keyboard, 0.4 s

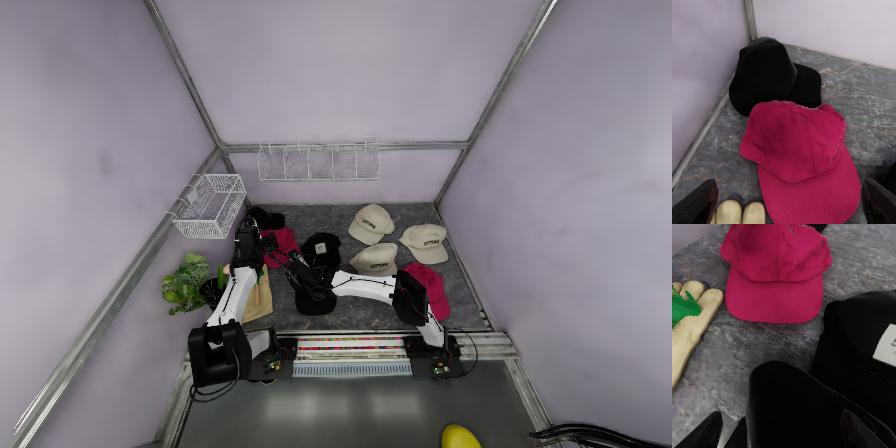R -147 753 363, -43 67 60, 80 -3 60, 80. L -318 683 472, -24 56 79, 95 -4 31, 91. Camera 872, 0 77 63, 100 0 0

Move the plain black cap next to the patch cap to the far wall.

R> f1
